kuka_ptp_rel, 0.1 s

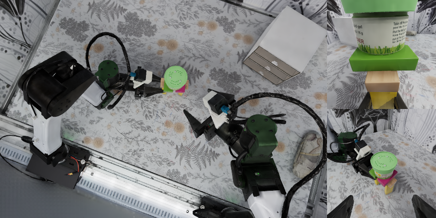R joints 24 70 37 4 -34 -15, 291 -75 188, 45 80 -38, 87 -50 -1, 88. L joints -19 128 35 85 56 6, 333 51 59, 26 -96 -10, -96 -26 -1, 29. Camera 159 -21 768, 14 6 -99, 35 -94 0

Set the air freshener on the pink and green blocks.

R: GRIP(87.6)
L: GRIP(23.0)
